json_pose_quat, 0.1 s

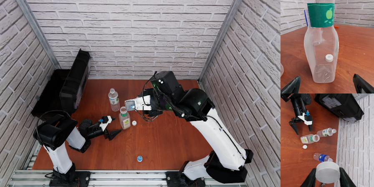R 220 -63 412, 51 56 -66, 74 11 67, 40. L 282 83 75, 46 -86 -19, -88 -47 1, 91. Camera -131 -51 893, 63 -1 -78, 0 -100 2
{"right": {"position": [0.220, -0.063, 0.412], "rotation": [0.050, 0.524, 0.744, 0.412], "gripper": 0.040}, "left": {"position": [0.282, 0.083, 0.075], "rotation": [0.329, 0.665, -0.393, 0.543], "gripper": 0.091}}

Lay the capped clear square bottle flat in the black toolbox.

{"right": {"rotation": [0.049, 0.523, 0.744, 0.412], "gripper": 0.027}, "left": {"position": [0.302, 0.057, 0.077], "rotation": [0.321, 0.662, -0.370, 0.567], "gripper": 0.092}}
